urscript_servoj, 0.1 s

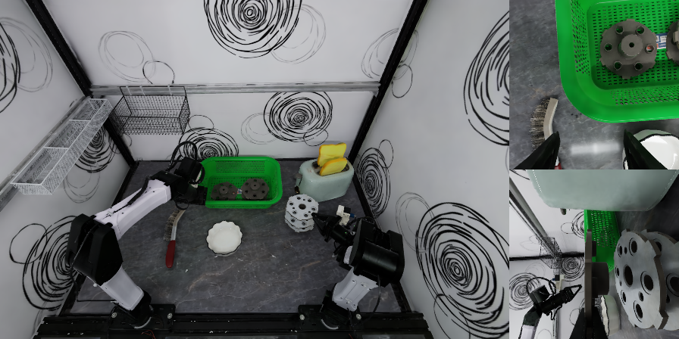R joints -28 96 14 68 -70 79, 312 -288 113, 73 68 -9, -8 -5 -100, 6. L joints -24 95 78 -48 -9 -16, 373 171 146, 43 -1 -90, -9 -100 -3, 64. Camera -148 -69 882, 67 1 -74, 0 -100 -1
servoj([-0.4909, 1.6686, 0.2425, 1.1927, -1.2196, 1.3710]) # right
rq_move(239) # right
servoj([-0.4248, 1.6654, 1.3605, -0.8463, -0.1643, -0.2856]) # left
rq_move(77) # left

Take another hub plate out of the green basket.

rq_move(255) # right
servoj([-0.4192, 1.9689, 1.7174, -0.9418, -0.0395, -0.0971]) # left
rq_move(75) # left
